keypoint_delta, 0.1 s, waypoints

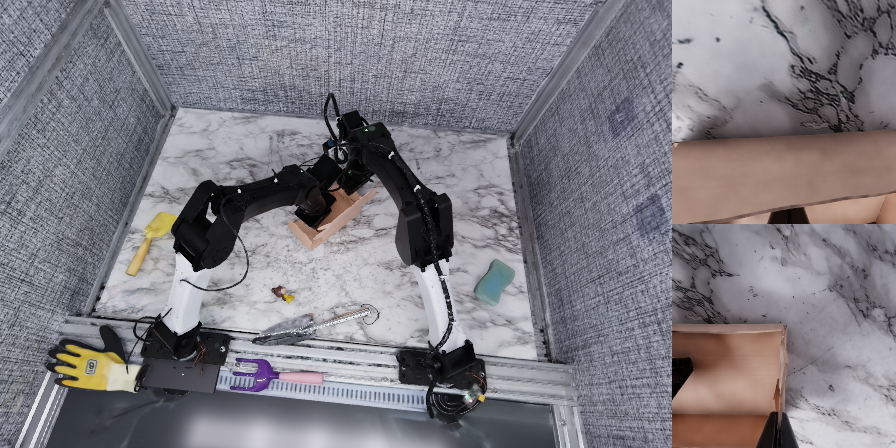R 50 837 550, -14 98 13, 74 2 67, 1. L -26 900 492, 18 97 19, 65 -26 72, 0. Camera 915, 1 89 46, 100 -2 0

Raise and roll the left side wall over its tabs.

R501502501508501504501500498 L497521495482508482482504482
